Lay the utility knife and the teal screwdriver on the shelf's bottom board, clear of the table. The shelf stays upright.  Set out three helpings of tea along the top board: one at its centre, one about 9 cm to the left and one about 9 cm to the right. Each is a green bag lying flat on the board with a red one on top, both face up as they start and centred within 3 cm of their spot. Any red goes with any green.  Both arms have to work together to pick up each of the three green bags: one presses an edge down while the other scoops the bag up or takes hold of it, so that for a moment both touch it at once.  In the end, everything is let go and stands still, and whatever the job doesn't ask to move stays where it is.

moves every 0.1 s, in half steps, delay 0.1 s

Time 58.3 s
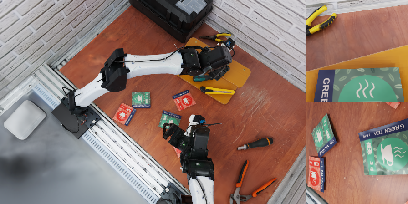C574 R522717281463573558570563466088 L570701353555567550566503425077

L501504510
L501506504
L501506502
L503502500
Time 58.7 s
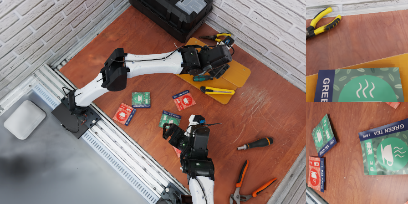C574 R522717281463573558570563466088 L570701355554567552568502427077

hold
hold
hold
hold
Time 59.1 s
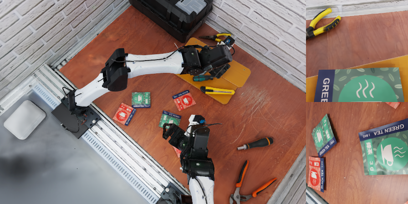C574 R522717281463573558570563466088 L571701355554566552568502427077

hold
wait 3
L499502498501502502514
L499502498501502502513
L499502498500502500508
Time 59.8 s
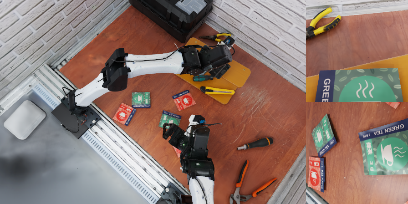C574 R522717281463573558570563466088 L570701355554566552568502427084

hold
hold
hold
R501504502502490496500
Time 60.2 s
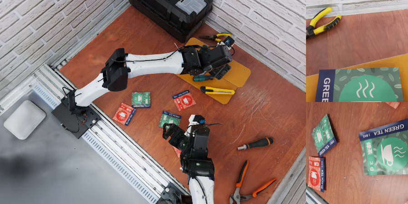C574 R522717281463573558570563466088 L570702355553567552568502427088

R501508504506480492500 L502494499
R502512509512468487500 L502482499
R500516513515458484500 L503468500
R497514515520450483500 L503448500
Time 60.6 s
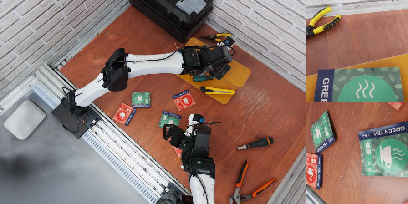C574 R522719282461573557574561473088 L570702355554567552568502427088

R496512517524446482500 L504434499
R496506520527444482500 L488452492494500502500
R497500524528444481500 L470478481488502508500
R495498522527448482500 L446522465475502511500
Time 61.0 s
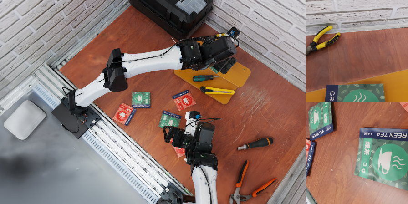C574 R523723283454572552582557494088 L571689355557563552568499427088

R496498520525452483500 L431528454467502505500
R495502515522456486500 L422512449462502493500
R496504514519458489500 L434484448462500480500
R496504511516460488500 L447474451461498473500
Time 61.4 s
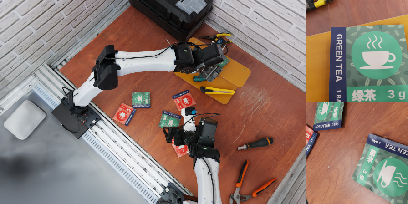C574 R523724286449571549585549518088 L558701348549577541567497426088

R495504510516460488500 L454480450461498473500
R495506507515462490500 L452496447459500474495
R495510504513462491500 L450504445459500477495
R496512501511462491500 L452504444458500478492
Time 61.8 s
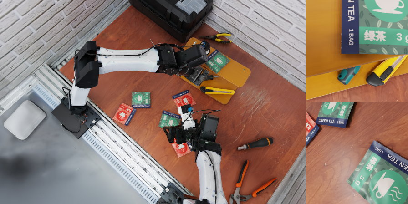C574 R524725288445570545583542536088 L546704341553580527567480428085

R496512501511462491500 L458498442459500477492
R493510501511460491500 L459498440458500478492
R494512500511462491500 L458500439459500480492
R493512498511462491500 L459502437459500480492
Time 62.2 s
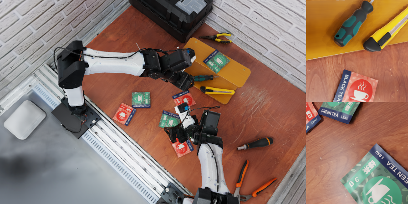C574 R524727290443571541579534552088 L536709333557581512566464434074

R495512497509462492500 L458506436457500481492
R495512497509462492500 L461506436457500481492
R495514497509462492500 L464504433457500481492
R493514495508462493500 L465504432457500481492
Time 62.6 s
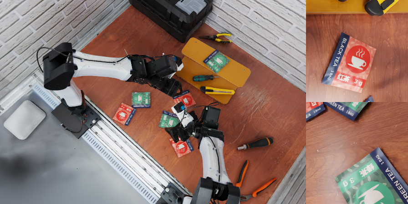C574 R525728292441572536571524567088 L525715325559580497565450442062

R493516495508462493500 L468506430457500481492
R493514495508462493500 L469506427457500481492
R493514492506464495500 L473504426459502483492
R494514490505468496500 L477500430462502483492
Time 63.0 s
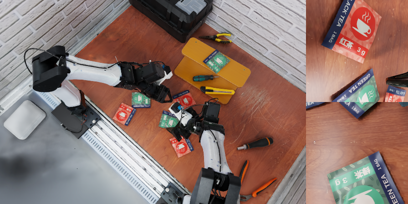C574 R525730294440574531560515579088 L516722317562576484564438454050

R492514488500472497500 L488492440469504482492
R492514488500474497500 L493488446473504484492
R492512488499476498500 L498484454477502486492
R494514487499478498500 L499484459478502487492
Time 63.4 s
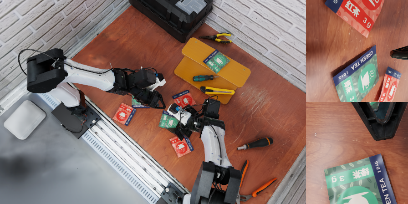C574 R526731295440575528551509586088 L511726310565572475562431462040

R494514487496480498500 L497484463481502487492
R494514484496484498500 L498484467484504490492
R495512485494486500500 L500484469487504490492
R497512484493488498500 L501484470487504490492
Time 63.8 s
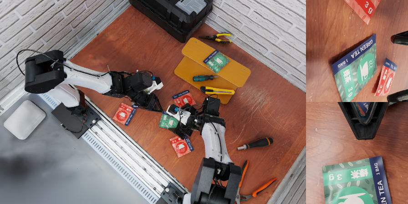C574 R526731296439575526543504590088 L509727306567568470560427468026

R495512485492490499500 L501486473488504492492
R497516487495482497500 L503484479489504494492
R495520488498476494500 L506482482492504494492
R497520487495478494500 L507482483493504495493
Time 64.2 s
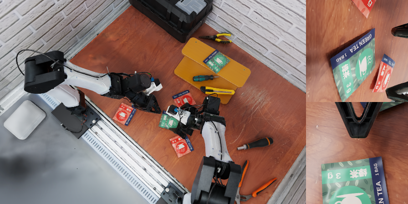C574 R526731297439575525539501592088 L508727305568566467559425470016

R494516481492484497500 L505484485493504495494
R492512478489490499500 L503486485495504497495
R490512479489494502500 L504486486496502495495
R490512479489494502500 L502488490
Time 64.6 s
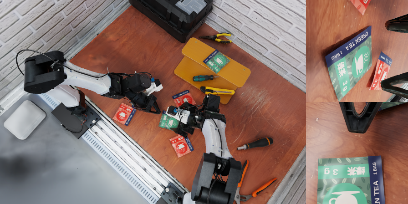C574 R527732298440577523532497595088 L509726304568565466558424471003

R492512481489496502500 L503494497
R491510484489496502500
R495506488493498501500
R498502494
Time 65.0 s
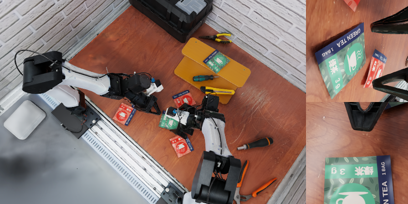C574 R526734296439577519530501595088 L509725303569563465556422471000

L498504501
hold
L498504501
L498504501
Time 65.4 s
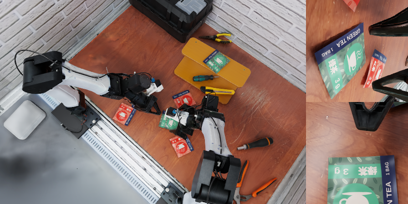C574 R525734295439577518530502595088 L509725303569563465556422472000

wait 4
R487506503500498500500 L507514499
R475514508 L515526495
R472522508 L519538492
R480528507498500501500 L521540490
R490530503 L522530492
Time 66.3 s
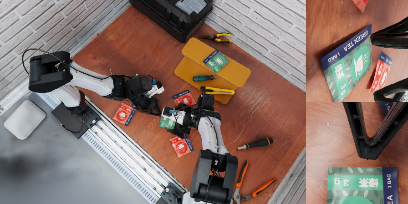C574 R522735296439577517527501596088 L510729302568564464557423472000

R497524500 L519514497
R499524498 L514512498
R497524497 L511512501
R499528496 L509520498
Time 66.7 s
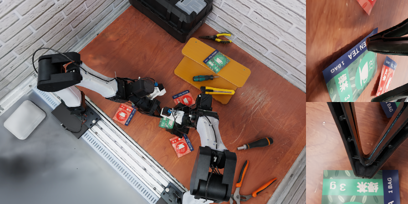C574 R521737297439577517527501596088 L512732301569563464557423472000

R498526494 L506520498
R499526496 L504518499
R499526496 L504516499
R499524496 L503514500
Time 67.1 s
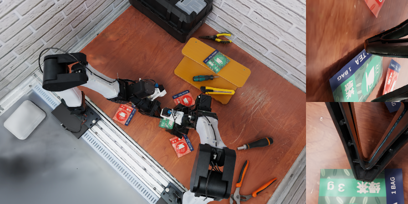C574 R521740297439577517528501596088 L513735301569563464556422472000

R499518496 L503510500
R499514496 L503506500
R499510496 L502506499
R498510494 L502506499
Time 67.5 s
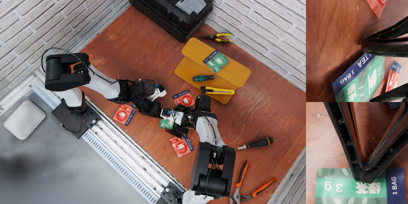C574 R521741297439577517528501596088 L513736301569563465556422472000

R498510494 L499506498
R498510494
R498510494
R499510493
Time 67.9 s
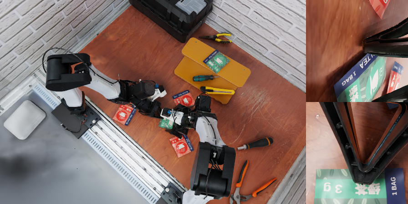C574 R521741297438577518529501596088 L513737301569563465556422471000

R500508494
R502508493
R502508493
R502508493
R502508493
R502508493497498497495
R502508493497498497495
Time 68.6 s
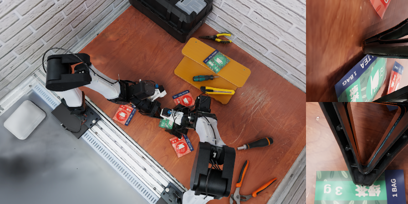C574 R521741297438576518529501596088 L513737301569563465556422471000

R502508493497498497492
R502506493497498497492
R503506495497500497492
R503506495497500497492
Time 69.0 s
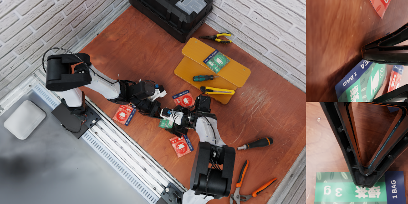C574 R521741297437576518528501596079 L513737301569563465556422471000

R503506495497500497495
R503506495497500497492
R503506495497500497495
R503506495497500497495
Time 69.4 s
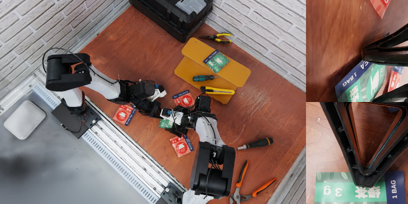C574 R520741297437576518528501596077 L513737301569563465556422471000

R503506495497500497506 L500506500
R503506495 L500512500
R503506495 L500514500
R503506495 L503512500
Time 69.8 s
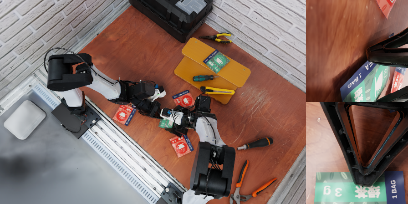C574 R520741297437576518528501596077 L513738301569564465557423472000

R503506495 L501516502
R503506495 L498518501
R503506495 L494518500
R503506495 L490518501501500507500
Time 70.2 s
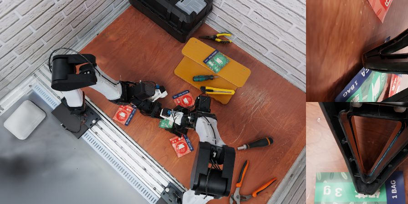C574 R520741297437576518528501596077 L515738301571561465554421471000

R503506495 L487518500499500508500
R503506495 L487518500499500508500
R503506495 L487518500499500508500
R503506495 L487518500499500508500
R503506495 L487518500499500508500
R503506495 L487516500499500508500
R503506495 L487516500499500508500
R503506495 L487516500499500508500
R503506495 L489514499501500507500
R503506495 L489514499501500507500
R503506495 L490514501501500507500
R503506495 L490512501500500506500
R503506495 L490512501500500506500
R503506495 L490512498500500506500
R503506495 L490512498500500506500
R503506495 L490512498500500506500
R503506495 L490512501500500506500
R503506495 L492512499500500506500
R503506495 L492512499500500506500
R503506495 L484488500500500506500
R503506495 L480464504501500507500
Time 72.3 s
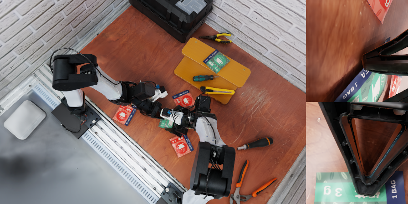C574 R520741297437576518528501596077 L515738301571561465553421471000

R503500497 L464442510500500506500
R503494497 L460424518
R503490497 L474412525502500490500
R503466497 L490398525501502480500
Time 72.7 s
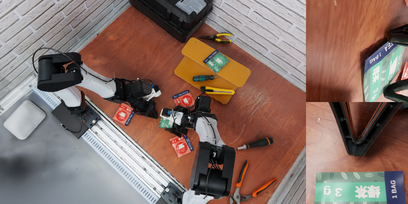C574 R520741297437576518528501596077 L506737302563569465564428473000

R503440500 L493396519502506477500
R503434500 L506412513503506476500
R503430503 L519426507503506473500
R499426514508500503500 L534436503503506473500
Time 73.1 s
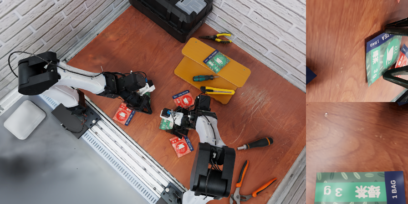C574 R521741294440579512528506596077 L499731305561571465566430473000

R497422524514500504500 L541436504504504470500
R498420531518500506500 L546432508504502468500
R496420532518500506500 L549430508504502465500
R496424532519500507500 L549432508505502466500
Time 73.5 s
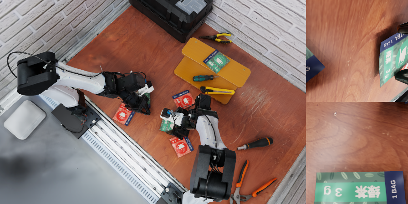C574 R522738293440580509528510596077 L498731304560572463567431473000

R495430531519500507500 L545440509505502469500
R495434531521500506500 L536456508505500478500
R495436531521500506500 L521478506502500487500
R496436532521500506500 L510490502502500493500
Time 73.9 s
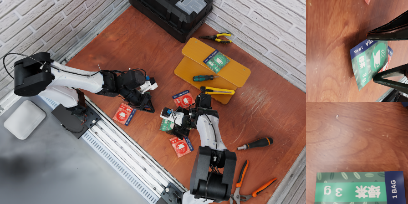C574 R522737293440580509528510595077 L503724305567565464558424471000

R495438534521500506500 L504498502
R495446531519500507500
R493462519514500507500
R492484507505500506500 L497504500
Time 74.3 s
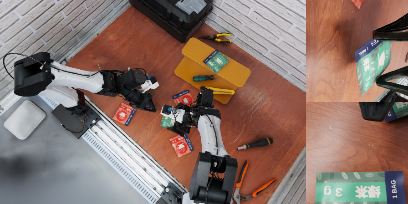C574 R522730297440579515528503596077 L504722305569563464556422471000

R496496501 L497504500
L497504500
L497504500
L497504500
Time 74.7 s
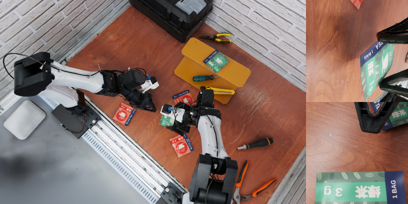C574 R521729297439577516528502596077 L504722305569563464555422471000

L497504500
L497504500
L497504500
L497504500
L497504500
L497504500
L497504500
R513492510500512500500 L491508505508506501540
R527482516500522500500 L485510510517510501540
R543466529500536500500 L477514517528518499540
R557452538502546499500 L474512519538522499540
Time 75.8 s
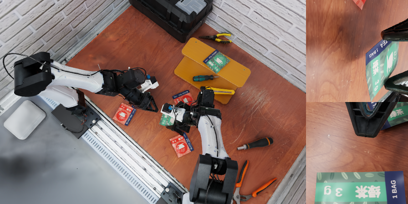C574 R522728298439577518532503595077 L503723306568564465555424466043

R565444545503552497500 L473512523544526496540
R567442550502556496500 L471512525549528495522
R569444549502558496500 L468516527550528497507
R571446549500558497500 L468518527550528497500
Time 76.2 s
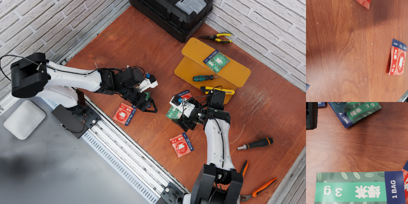C574 R530721303444577532553504585077 L500724309565569469548431445087

R574446550502558496500 L465522527551528498500
R576444551502560496500 L463526527550528499500
R576442551503560495500 L460526527551530501500
R576440551503560495500 L461524528551528501500
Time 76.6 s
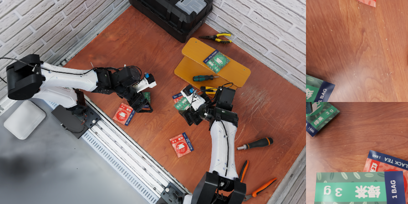C574 R538715308453577542571505570077 L496725311564573476538443427088

R580438553503562495500 L464522528551530501500
R581438551505562493500 L464522528550528499500
R584440552505562493500 L464524528550528499500
R584444549505564493500 L464524528550528499500
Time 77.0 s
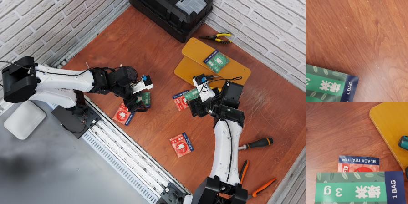C574 R547706314468578553589506546077 L491728315562577486524464410088

R588448551505564493500 L467520529551528498500
R590458549503564495500 L468518530551528498500
R594470551500564494500 L473516526547526499500
R597484551499564496500 L477514525543524498500
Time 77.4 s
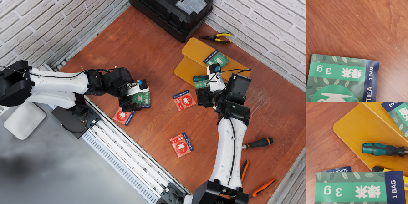C574 R557697321484578561598504520077 L486730318562578495510485402088

R596494550499564496500 L486510517530516498500
R597498546499566496500 L493506514520510499500
R599500547499566496500 L501500510511504498500
R603500549500566494500 L502500509506500498500
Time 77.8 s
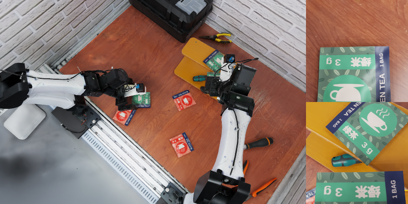C574 R567696328501579562600503494077 L483732320562579499501498400088

R604502548500566494500 L502498506
R604506545500564494500 L502498506
R580506529500550494500 L503500503
R575510523500546494500
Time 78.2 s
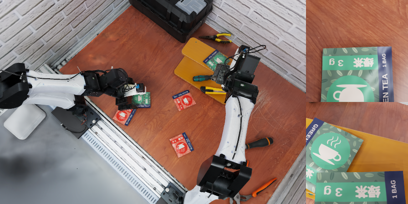C574 R578696336517579559595503468077 L484732321562579501501500400088

R569512519500544494500
R565508523502538493500
R557520517502532493500
R546526508499526493500
